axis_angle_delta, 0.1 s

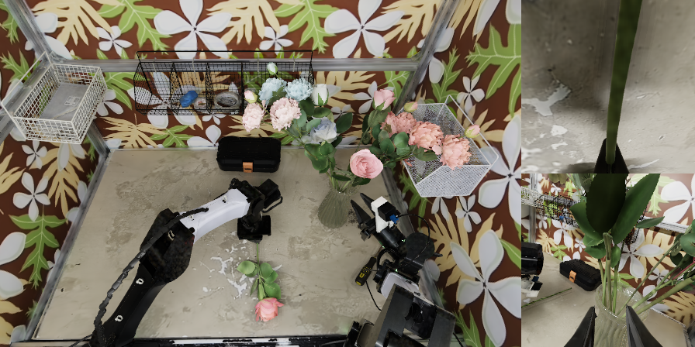R 321 -326 247, 87 49 10, 46 -85 25, 30. L 320 -55 23, -8 -12 -99, 0 -99 12, 1. Camera -97 -56 899, 62 -1 -78, -2 -100 0

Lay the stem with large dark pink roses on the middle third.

right position: 0.0 0.0 0.0; gripper: 3.0
left position: 0.0 0.0 0.0; rotation: 0.72 0.69 0.02 0.1; gripper: 0.0
